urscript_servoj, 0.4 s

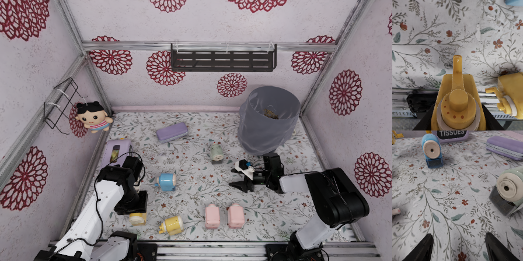R joints 12 97 31 19 -54 -39, 288 -103 59, 22 88 -43, 97 -25 -1, 65. L joints -9 61 48 -81 2 -14, 125 280 113, -5 -3 -100, 8 -100 2, 47. Camera -131 59 879, 65 0 -76, 0 -100 0
servoj([0.2096, 1.6895, 0.5428, 0.3265, -0.9467, -0.6806]) # right
rq_move(71) # right
servoj([-0.1632, 1.0583, 0.8393, -1.4133, 0.0435, -0.2430]) # left
rq_move(122) # left

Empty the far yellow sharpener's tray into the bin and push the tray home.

rq_move(68) # right
servoj([-0.1522, 1.0889, 0.7817, -1.3305, 0.0267, -0.1836]) # left
rq_move(152) # left
